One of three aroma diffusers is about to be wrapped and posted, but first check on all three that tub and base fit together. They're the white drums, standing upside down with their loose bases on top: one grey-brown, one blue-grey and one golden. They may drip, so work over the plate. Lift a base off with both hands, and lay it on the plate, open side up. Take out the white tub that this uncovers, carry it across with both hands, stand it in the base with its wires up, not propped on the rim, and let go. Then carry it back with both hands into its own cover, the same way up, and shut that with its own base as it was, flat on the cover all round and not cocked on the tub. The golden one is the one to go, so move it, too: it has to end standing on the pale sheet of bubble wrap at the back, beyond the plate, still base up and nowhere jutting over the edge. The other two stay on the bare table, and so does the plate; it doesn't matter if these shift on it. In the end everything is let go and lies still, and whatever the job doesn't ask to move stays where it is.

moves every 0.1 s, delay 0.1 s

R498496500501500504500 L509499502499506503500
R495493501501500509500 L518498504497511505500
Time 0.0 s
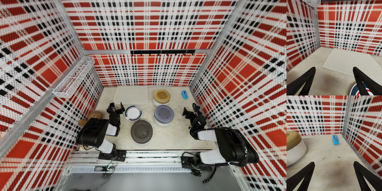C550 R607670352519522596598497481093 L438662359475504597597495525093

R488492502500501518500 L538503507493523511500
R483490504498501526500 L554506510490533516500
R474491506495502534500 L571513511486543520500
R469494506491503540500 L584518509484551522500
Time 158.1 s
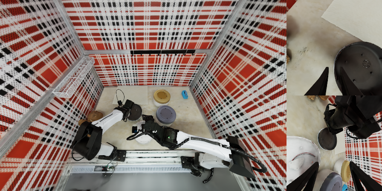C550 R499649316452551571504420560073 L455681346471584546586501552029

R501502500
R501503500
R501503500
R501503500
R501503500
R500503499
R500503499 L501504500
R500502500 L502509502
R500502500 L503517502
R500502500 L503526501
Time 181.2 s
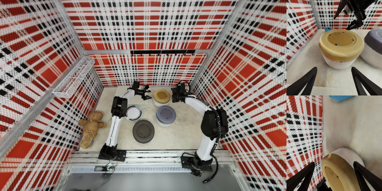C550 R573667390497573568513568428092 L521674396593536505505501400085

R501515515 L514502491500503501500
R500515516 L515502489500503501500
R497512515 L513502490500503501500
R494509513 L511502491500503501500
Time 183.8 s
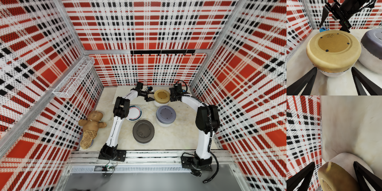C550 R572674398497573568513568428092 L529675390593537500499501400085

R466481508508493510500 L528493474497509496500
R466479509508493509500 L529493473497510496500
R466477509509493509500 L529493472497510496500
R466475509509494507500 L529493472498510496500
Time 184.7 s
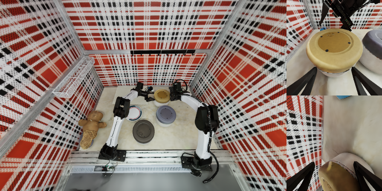C550 R572671398502574567517566427092 L530675391593537501501501400085

R457472506501488495500 L529483471500512493500
R455476505500486495500 L530481471500512493500
R452481504500483497500 L530480471500512493500
R449485503500480500500 L530479471500513492500
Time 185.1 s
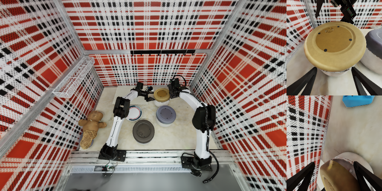C550 R570664400510575566528561426092 L529676391593537502501501400085

R445488501502474502500 L531478471501513492500
R442488500504469504500 L531478471501513492500
R439489496506462505500 L531478471501513492500
R437487494508457506500 L531478471502513492500
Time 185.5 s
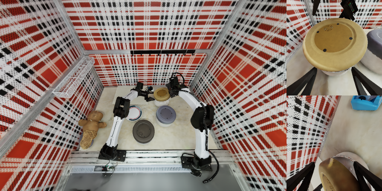C550 R568662400508575565544556430092 L529676392593537502502501400085

R440482490510452507500 L528480474501511493500
R443470490514450510500 L525482478501510494500
R447460486516448513494 L522484481501508495500
R452455482517447516494 L519486485501507496500
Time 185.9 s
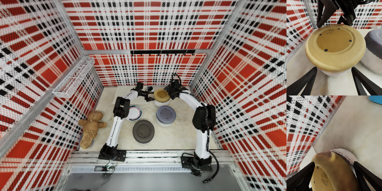C550 R564668398491577563566552446092 L530676391593537501501501400085

R458454480515451527488 L518487486501506496500
R464454479512456536491 L517487487501506496500
R473458479508461542486 L516488488501505497500
R481462479504464542490 L514489489501505497500
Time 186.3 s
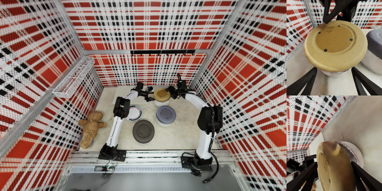C550 R561664395454568558567569473077 L530676391593537501501501400085

R489471480501467538486 L512490491501504497500
R495484482499469533491 L509491494501503498500
R498495484497473526489 L506492496
R501500484496476521493 L504493498500501498500
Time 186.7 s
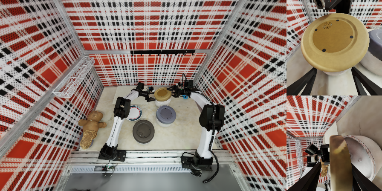C550 R561659393422547543546588487060 L531676390593537501500501400085

R500499486496482515493 L503493498
R501497487497486512500 L502494499
R499494486498491509500 L502494499
R498491488499493507500 L503493499
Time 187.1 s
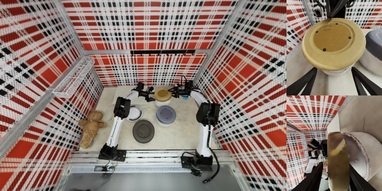C550 R563663393413539530538592490052 L531676390593538501500501400085

R497490489499495506500 L502494499
R498490491499496506500 L502493499
R499491492500496506500 L502493499
R499491492500497506500 L502494499
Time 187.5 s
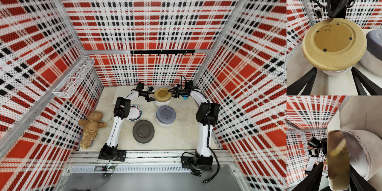C550 R562663392412538527537592490052 L531676390593537501500501400085

R498492494500497505500 L502494499
R499494495500498503500 L502494499
R500496497 L502495499
R501497498 L502495499
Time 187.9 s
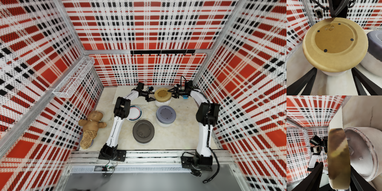C550 R561661390409535524533594491052 L531675390593537500500500400085

R501498500 L501496500
R501498500 L501496500
R501498501 L501497500
L501497500
R501498501 L501497500
R501498501 L501497500
L501497500
L501497500
L501497500
L501497500
L501497500
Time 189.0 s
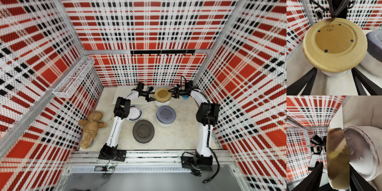C550 R562661390409534524533594490052 L532675390593536500500500400085

L500497500
L500498500
L500498500
L500498500
R500500500500500500460 L500497500
R500500500500500500460 L500498501
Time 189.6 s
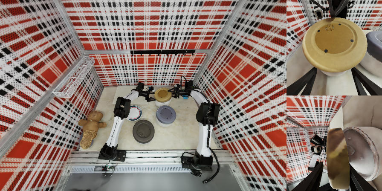C550 R562661390409534524533594491044 L532675390593536500500500400085

R500500500500500500465 L500498500
R500502499499500500466 L500498501
R500502499499500500466
R500502499499500500466
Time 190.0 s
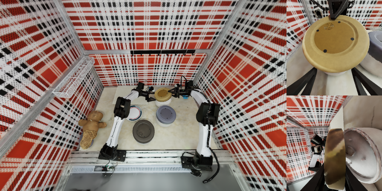C550 R562660390409534524533594491035 L532675390593536500499500400085

R499501500
R499501500
hold
hold
R500502500
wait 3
L502499498
L505498495
L507497493
L508496491
R499495499 L506490491
R498489499 L504485490
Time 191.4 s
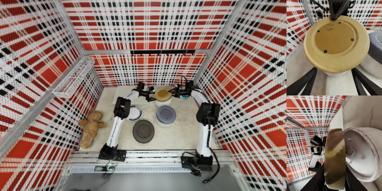C550 R562660390409534524532594490035 L532674390593537501501500400085

R496479498 L502477489
R494471497499500499490 L500470488
R492466496 L499466488
R491464496 L498465488
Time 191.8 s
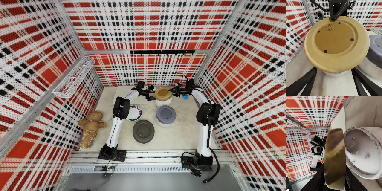C550 R562655390409533524531594489035 L532669389593537502502502400085

R492471497501501498490 L498471489498503500500
R493476497502501497490 L499477489498503499500
R492477498508501493490 L495480491499502499500
R490474498513501489490 L491480493501501498500
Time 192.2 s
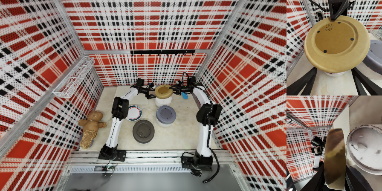C550 R561648389408533524530594488035 L531662389593538503502502400085

R484471500522501481490 L483483496500499498500
R479470501529500474490 L475487499499497498500
R468474498536497467490 L468491497494496500500
R461479496539495462490 L464496496488495501500
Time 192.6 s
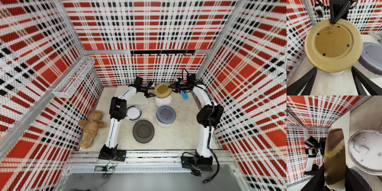C550 R557643389415543529546589502035 L528654388593536504503504400085

R457485492541492460490 L455496493481493504500
R457487491542491459490 L448495490474491506500
R459492489542489458490 L444492486470488507500
R460495489542488458490 L444486484470486507500
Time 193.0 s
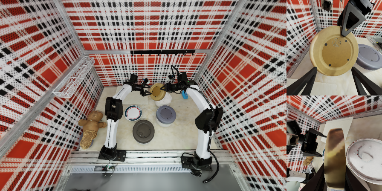C550 R540642383430561536571561535035 L516648387592537506510493401085

R459498487543486457490 L446486481470484509500
R459500485543485457490 L448487481471482510500
R460500483544484457490 L450496482472481513484
R460497483545483457490 L451505483472479516484
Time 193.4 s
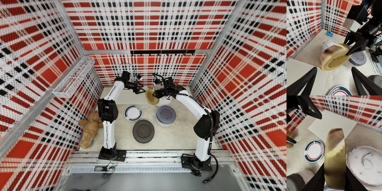C550 R525648375447573544577520561035 L503639384590542510522476405085

R461494482546483458490 L451514484474477520474
R461491482547483460490 L451520484475476523482
R462484479548484462490 L451526484478475527478
R463478477550486464490 L449533483480474530487
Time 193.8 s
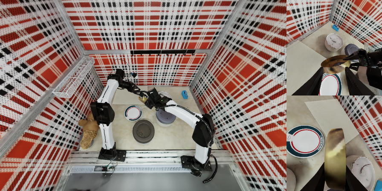C550 R507659361467574559549460577035 L490634379579558519545464418051

R463470475550488468490 L448542483482474534492
R464464473550490472490 L447548483483474537500
R469461476545494479490 L452550485485477535500
R475463478540498485490 L456549486487480533500
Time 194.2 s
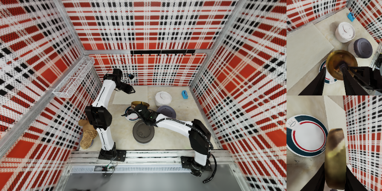C550 R491661346473557578509421561035 L478638374556578527570473434041

R485470487530501492490 L469542488489486525500
R492480493522503497490 L477534490491490518500
R499488500514504499490 L482526493492493512500
R503493503509505501490 L484521494493495508500
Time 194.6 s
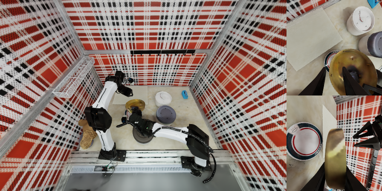C550 R483655339471538588496408539035 L473645372537589527581484443041

R505494505507505502490 L487518495494496507500
R505495503506505502490 L488518494494496506500
R504496503505504502490 L488518494494496505500
R504497502504504502490 L489518494494496505500
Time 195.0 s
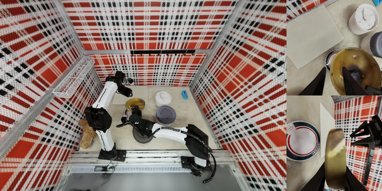C550 R484654340473535590496406535035 L472646372534590527582486444041

R503498502503503502490 L491515495495497504500
R502498501502502502490 L493509497496498503500
R500498500 L496506498497499502500
R499498500 L498505499
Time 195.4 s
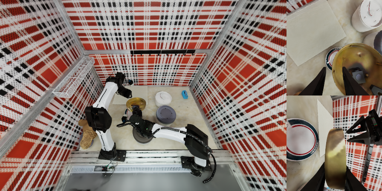C550 R485654340475532591497405532035 L470649370530592525583487446041

L500504500
L500503501
L501503501
L501503502
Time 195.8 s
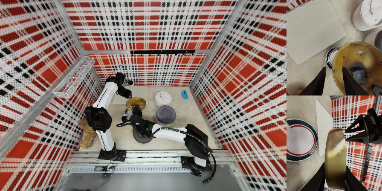C550 R485653341475531592499405532035 L470649370529593524584487447041

L501502502
L501502502
L501501502
hold
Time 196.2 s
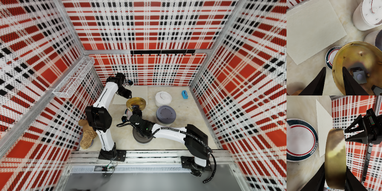C550 R485653340475531592498405532035 L470650370529593522584487447041

L500498501
L500498501
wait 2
L500504502501500499500
L499509503502499498500
L498519500
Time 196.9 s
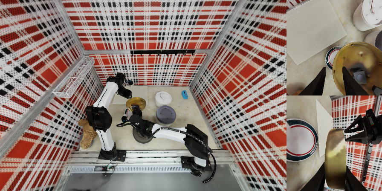C550 R485653340475531592498405532035 L470651370529593523584487447041

L497528496
L498521494
L499510496505500498500
L500497500506500498500
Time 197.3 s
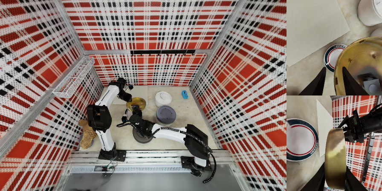C550 R485654340475532592498405532035 L469662368529594518584484448041

L501492501506500498500
L501491501505500498500
L500492499504500498500
L500492497503500498500
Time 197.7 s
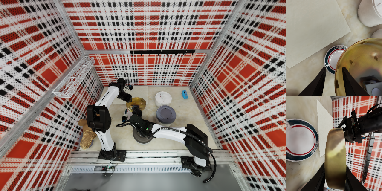C550 R485654340475532591498405532035 L469663369529593521584486448041

L500492496503500498500
L500493497
L500495499
hold
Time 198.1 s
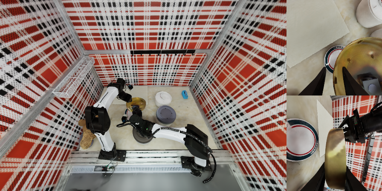C550 R485654340475532591498405532035 L469661368530592523584486447041

L500503500
L500503500
L499502500
hold
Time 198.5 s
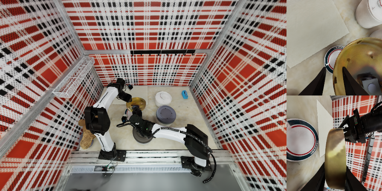C550 R485654340475532591498405532035 L469660368531592524584486447041

hold
L500501500499500501460
L500501500499500501460
L500501500499500501481
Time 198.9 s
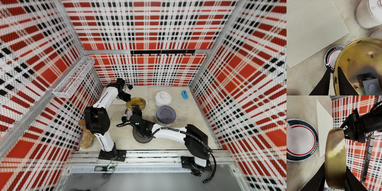C550 R485653340475532591498405532035 L469660368531592524584486447011

hold
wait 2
R501499499500501500540
R502499498500501500540
R504498490500501500533
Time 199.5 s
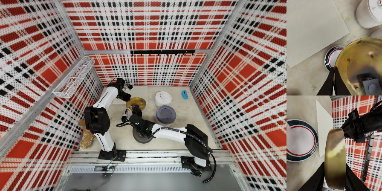C550 R484653340475531592499405532056 L469660368530592524584486447004

R508497482
R511495475 L501499502
R516493470 L501498502
R518490474500503499500 L501498502
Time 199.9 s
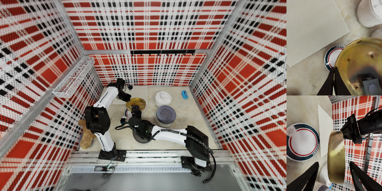C550 R483653335473531591499405532073 L469661368530593522584486448004

R518489480500503499500 L500499502
R522492492498506502500 L500500503501499498497
R528495501497508504500 L500501503501499496497
R542502513493514510500 L499503506501499494497
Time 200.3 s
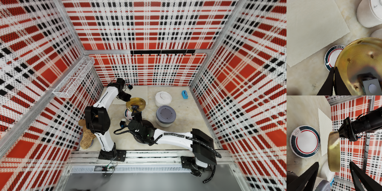C550 R484649330472531591503405532073 L469661368530593523584486448004

R553507522490519515500 L498507507501499491497
R569514536486526520500 L496512508501500490497
R579520544483530524500 L496517508501502489497
R583524546481531527495 L499521506502505490497
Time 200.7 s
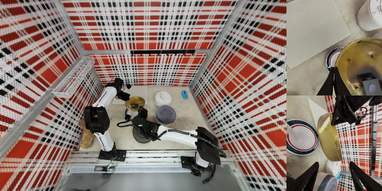C550 R497650338484535592525411538073 L466661371534590526585483450004

R582526543480531529495 L502522505503508491497
R579525540481530531481 L505521504505511493497
R576523538482529532484 L506520504507513494497
R573517538484529534474 L507520503508514496497
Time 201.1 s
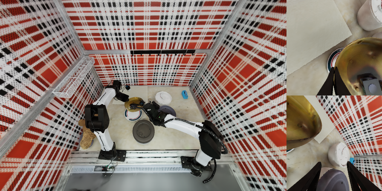C550 R522657356504549587561430537057 L465667372540588526581480445004

R570513539486529536482 L508520502509515497497
R569513538487530538480 L508520501510516498497
R569518536487529538489 L509520501510517499497
R566525532488527535493 L509520500511518499497
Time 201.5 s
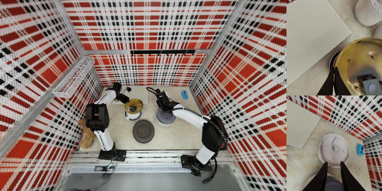C550 R547658373512560579591462516028 L466672373543586528573485434004

R563530528488525533500 L508519500511518500497
R550529519490520527500 L508519499511518500497
R539525514493516522500 L507518500511517500497
R522523505495509514500 L505516499510514500497
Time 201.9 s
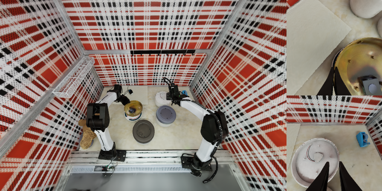C550 R569662385513568572599492489024 L466677374545585530563494422004

R510523500495504507500 L504514498508512500497
R502522497496501503500 L503511498505509499497
R501522496496500501500 L503508498504506498497
R502519495497500501500 L503507496502504497497
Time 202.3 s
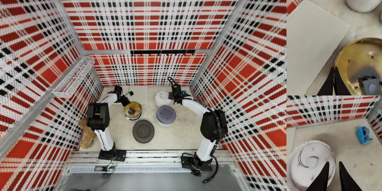C550 R573666387512571570599500483024 L467680375545583532555502417004

R503518494496500500500 L503507495500503497497
R503517493496500500500 L503505494499502497497
R504517493495500499500 L503504495499502496497
R504517493495500499500 L503505495499502496497
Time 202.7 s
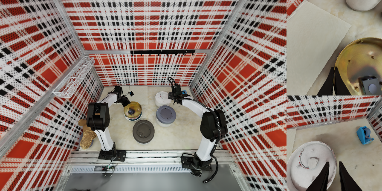C550 R572666387511570570598502483024 L467681375545583532554503416004

R504517492495500499500 L503505495499502497497
R503516493496500499500 L502504496
R502512494497500499500 L502502498
R501506498
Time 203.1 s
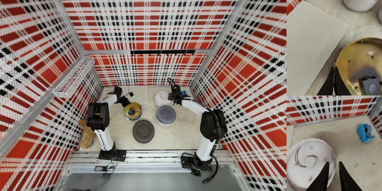C550 R573670386512572568598500483024 L467682374548582531553501415004

hold
R500498500
R500498500
R500498500
R500498500
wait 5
R501498500
R501498500
hold
R500498500
R500498501
R500498501
R500498501 L499504500501500500497
L499507501502500500497
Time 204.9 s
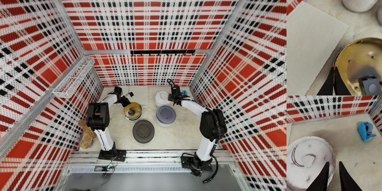C550 R573671385512573567598500483024 L467682373549582531552501415004

R500498501 L499513501
R500498501 L499515504503500500497
L499514505503500500497
L499512505
